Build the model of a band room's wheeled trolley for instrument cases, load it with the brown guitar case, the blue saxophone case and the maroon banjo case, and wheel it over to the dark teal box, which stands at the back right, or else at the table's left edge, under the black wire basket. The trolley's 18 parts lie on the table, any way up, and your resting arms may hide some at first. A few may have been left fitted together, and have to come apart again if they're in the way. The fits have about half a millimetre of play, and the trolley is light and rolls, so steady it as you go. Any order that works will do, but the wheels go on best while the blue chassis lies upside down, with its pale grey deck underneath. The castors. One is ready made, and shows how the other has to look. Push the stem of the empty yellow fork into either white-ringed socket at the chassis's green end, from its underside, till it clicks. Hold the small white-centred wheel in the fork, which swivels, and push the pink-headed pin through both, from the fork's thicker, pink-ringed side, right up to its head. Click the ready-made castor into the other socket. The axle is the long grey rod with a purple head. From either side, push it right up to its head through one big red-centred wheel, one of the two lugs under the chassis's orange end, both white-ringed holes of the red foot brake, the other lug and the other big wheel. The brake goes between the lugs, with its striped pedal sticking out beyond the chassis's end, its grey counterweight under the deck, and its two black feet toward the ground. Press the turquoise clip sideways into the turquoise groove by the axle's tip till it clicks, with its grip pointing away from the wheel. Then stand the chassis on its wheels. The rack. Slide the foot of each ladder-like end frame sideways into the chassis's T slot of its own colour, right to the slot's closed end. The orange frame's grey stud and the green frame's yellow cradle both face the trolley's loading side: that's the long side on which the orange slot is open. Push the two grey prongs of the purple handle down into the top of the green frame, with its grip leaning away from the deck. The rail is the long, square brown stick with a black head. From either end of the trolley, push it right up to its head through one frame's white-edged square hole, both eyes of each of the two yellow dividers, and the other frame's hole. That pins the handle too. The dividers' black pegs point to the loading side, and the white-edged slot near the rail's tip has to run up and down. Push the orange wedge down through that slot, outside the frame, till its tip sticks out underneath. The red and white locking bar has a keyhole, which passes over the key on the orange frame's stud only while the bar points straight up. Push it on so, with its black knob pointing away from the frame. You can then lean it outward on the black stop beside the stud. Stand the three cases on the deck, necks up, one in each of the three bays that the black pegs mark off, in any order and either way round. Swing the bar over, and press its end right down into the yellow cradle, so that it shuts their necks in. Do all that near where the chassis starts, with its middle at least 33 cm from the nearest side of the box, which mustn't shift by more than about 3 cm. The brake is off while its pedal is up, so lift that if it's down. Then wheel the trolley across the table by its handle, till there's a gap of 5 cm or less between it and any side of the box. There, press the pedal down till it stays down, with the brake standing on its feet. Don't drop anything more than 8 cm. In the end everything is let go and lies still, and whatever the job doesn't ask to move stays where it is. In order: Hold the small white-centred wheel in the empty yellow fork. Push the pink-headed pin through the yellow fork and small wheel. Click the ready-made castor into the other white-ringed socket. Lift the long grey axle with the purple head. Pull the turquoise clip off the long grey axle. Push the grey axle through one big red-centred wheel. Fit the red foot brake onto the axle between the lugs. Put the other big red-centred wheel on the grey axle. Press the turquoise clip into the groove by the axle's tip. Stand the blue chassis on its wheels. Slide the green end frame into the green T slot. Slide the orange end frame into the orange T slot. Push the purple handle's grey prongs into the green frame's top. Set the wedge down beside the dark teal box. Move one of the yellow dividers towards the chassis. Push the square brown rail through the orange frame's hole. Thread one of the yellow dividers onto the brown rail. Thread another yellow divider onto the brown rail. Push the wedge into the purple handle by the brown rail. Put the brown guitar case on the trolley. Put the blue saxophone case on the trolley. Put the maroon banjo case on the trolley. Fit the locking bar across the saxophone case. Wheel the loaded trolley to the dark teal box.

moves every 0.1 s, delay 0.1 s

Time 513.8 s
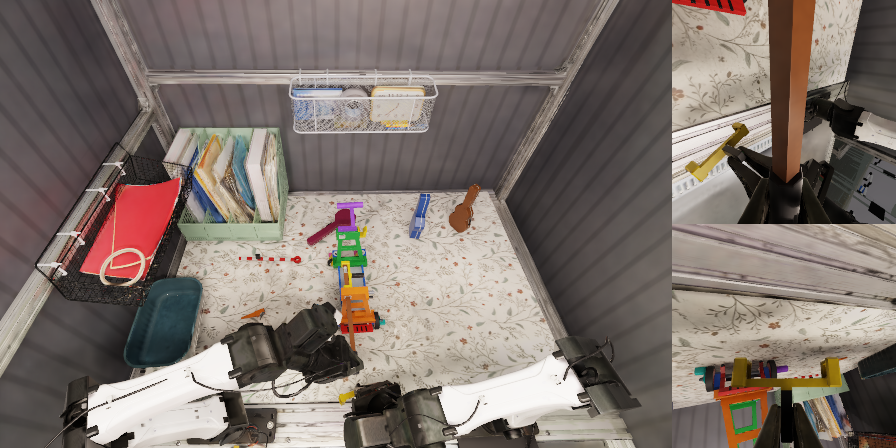C551 R508695286463580547408477468007 L508677295570571504571430505017

R504478479485504505494
R505479480484504505494
R505479479484504505494
R504481480483504504494
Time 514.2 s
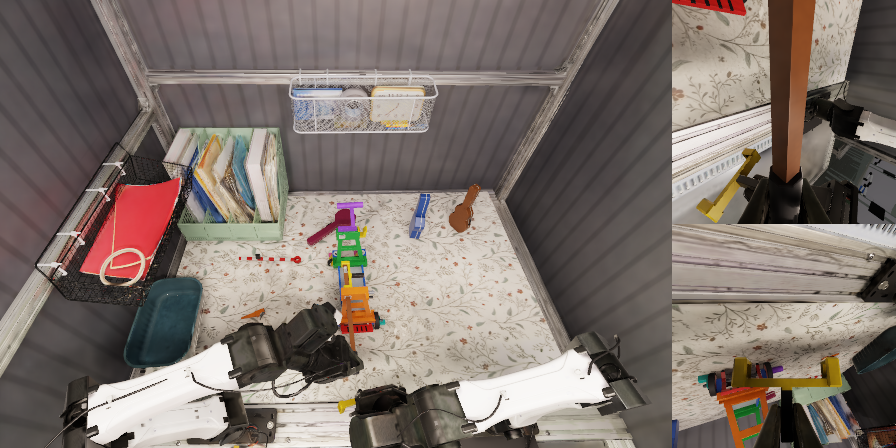C551 R509687281459584537409466476007 L508677295570571504571430505017

R502481479483504504494
R498481481484503506494
R496479483485502507494
R492476485487501509494
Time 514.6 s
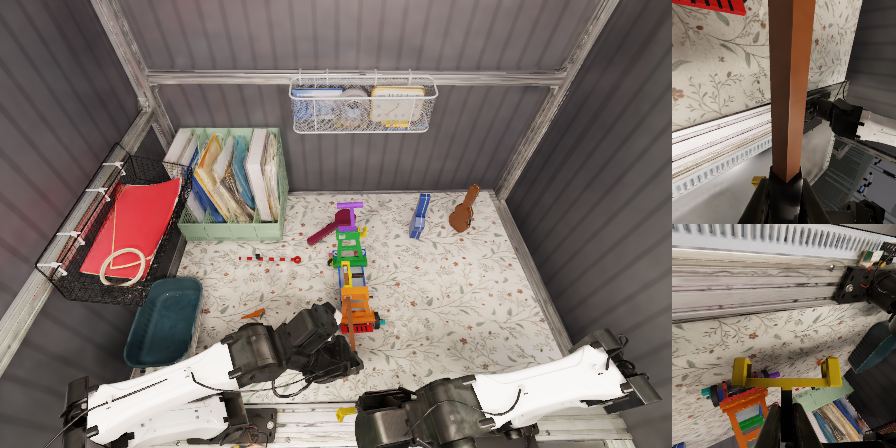C551 R508681277454585526411457484007 L508677295570571504571430505017

R488473488488501511494
R486471490488501513494
R485469492488501514494
R484464494488502516494
